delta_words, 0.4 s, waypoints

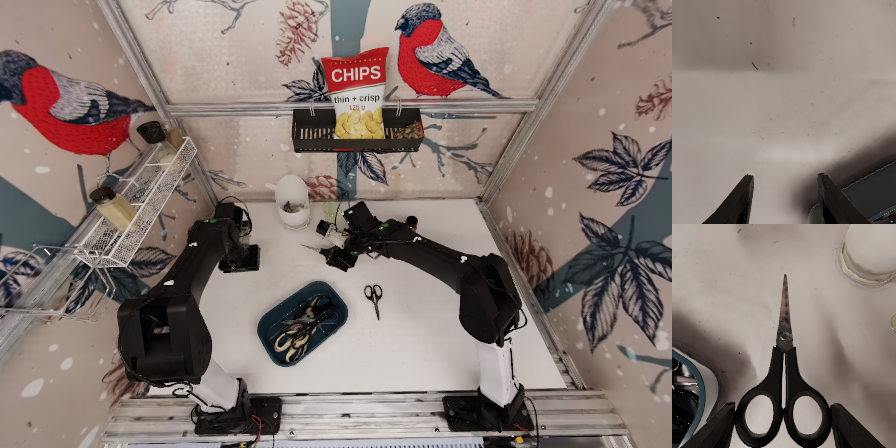R -10 674 446, -56 79 27, 39 -4 92, 63. L -266 673 400, 0 98 22, 100 -2 8, 43. Camera 796, -1 77 64, 100 1 0

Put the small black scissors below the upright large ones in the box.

R left 58 up 43 near 143 tipnear 3 ccw 36 tipright 6 close 41 L right 0 tipaway 0 open 1
